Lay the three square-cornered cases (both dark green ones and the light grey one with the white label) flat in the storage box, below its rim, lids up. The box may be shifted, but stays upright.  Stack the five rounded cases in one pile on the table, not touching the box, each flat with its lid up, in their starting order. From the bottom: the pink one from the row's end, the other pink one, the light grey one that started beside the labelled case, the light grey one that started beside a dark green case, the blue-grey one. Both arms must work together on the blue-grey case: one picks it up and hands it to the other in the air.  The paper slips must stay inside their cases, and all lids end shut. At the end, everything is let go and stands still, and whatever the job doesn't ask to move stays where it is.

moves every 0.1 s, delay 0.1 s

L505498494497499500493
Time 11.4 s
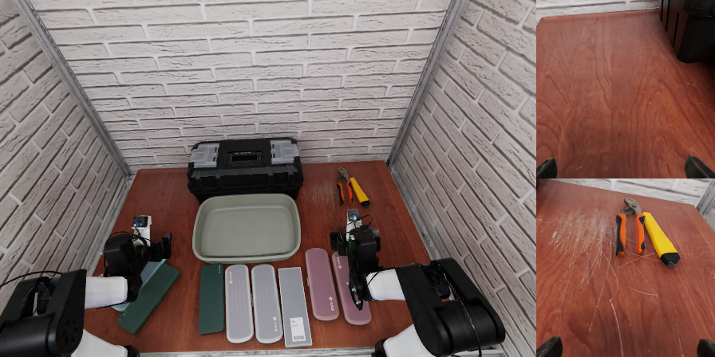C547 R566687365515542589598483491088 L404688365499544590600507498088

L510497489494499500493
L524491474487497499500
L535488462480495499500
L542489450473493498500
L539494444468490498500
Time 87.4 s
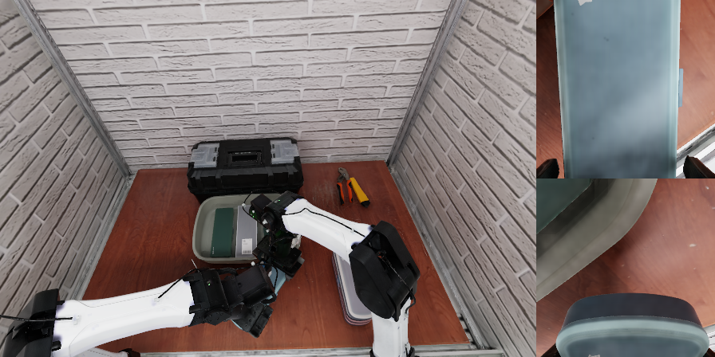C547 R502683328489598482580498440074 L485681304520594526580500440086

R500496501 L496482494
R504492502501499501490 L490467493499499500500
R507488502 L484458492499498501500
R524489504501492500490 L469468497497493503500
R542491506501486500490 L456482503495489506500
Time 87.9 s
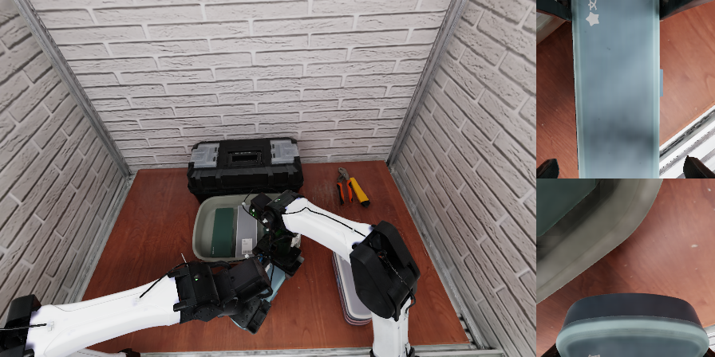C547 R503682329488598483580499440074 L485670304524593528580497440086

R563492508500479499490 L437498513493483509500
R577496506499473498490 L427503521491479509500
R583499503498468498490 L422505522490478508500
R583501501498464498490 L421508518488479507500
R580500500498463498490 L428510514487482506500
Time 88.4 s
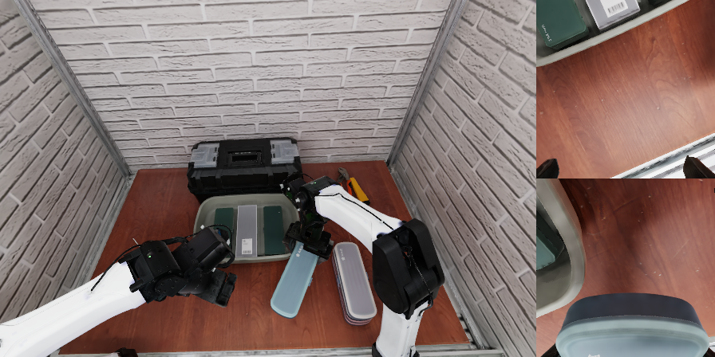C547 R527680338491598483590501456074 L461663315514594531593498464087

R577499500498462499490 L435510511487485505500
R565501497497466499490 L454511503488491504500
R553502495497470499490 L470510498490496502500
R532508492497477500490 L487508493492500501500
R517515490496483500490 L496507492493502500500
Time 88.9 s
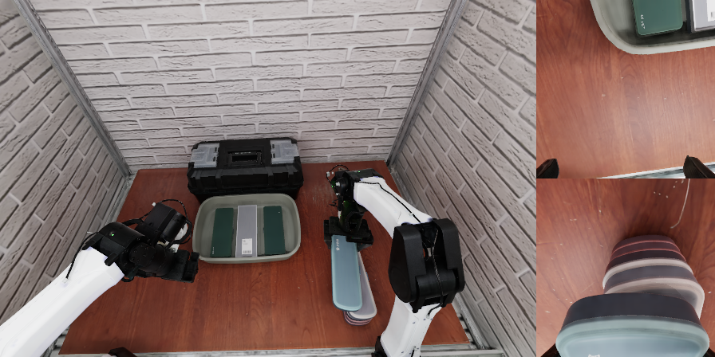C547 R554680343498599483599500487074 L439663322503597526599501485087

R507514489496489500490 L499507492494501500500
R503510492497493500490 L499506493495501500500
R501506494498495500490 L499506493495500500500
R501505493497497500490 L499506493495500500500
R500505492497497500490 L499506494495500500500
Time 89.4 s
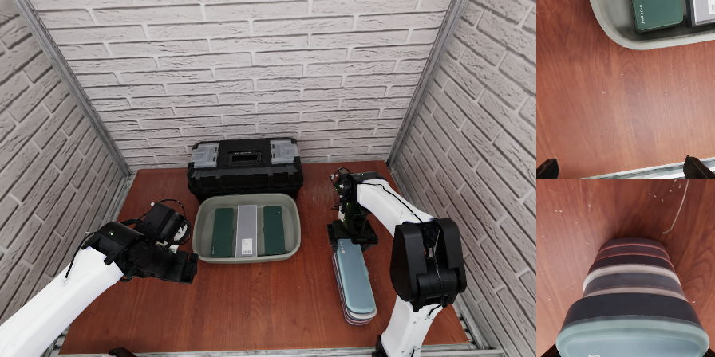C547 R557683343500598482600500498074 L439664321504597524599500483087

R500505492497498500490 L499505496496500500500
R500505493497498500490 L499505497
R501502496 L500503498
R500501498 L500502499
L500502499
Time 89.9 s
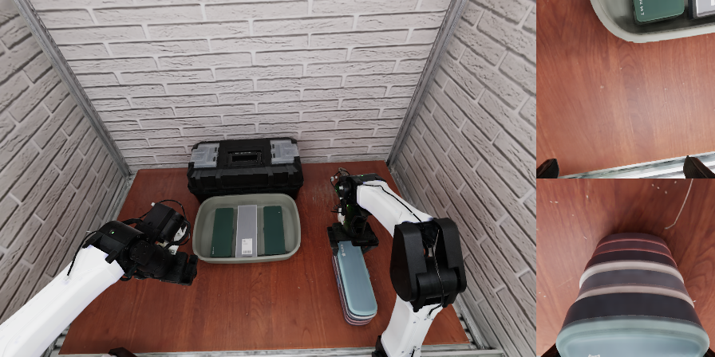C547 R557684341500598480600500500074 L439664320504598521599499484087

L499502499
hold
hold
hold
hold
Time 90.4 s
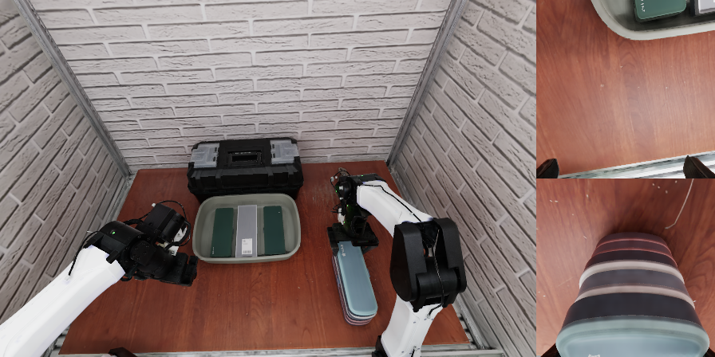C547 R557684341500598480600500500074 L438665320504598520599500483087

R500500499500500500514
R500500499500500500514
R500500499500500500512
hold
hold
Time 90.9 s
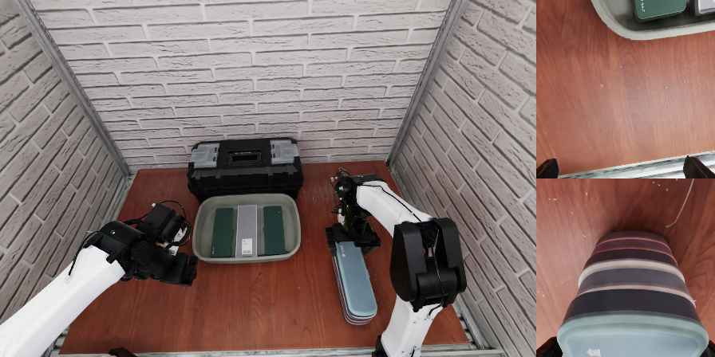C547 R557684341500598480600500500087 L438665320504598520599500483087

hold
R500491500
R500483500
R500469501505500500500
R500458505511500500500
R500452505519500500500
R500451505524501500500
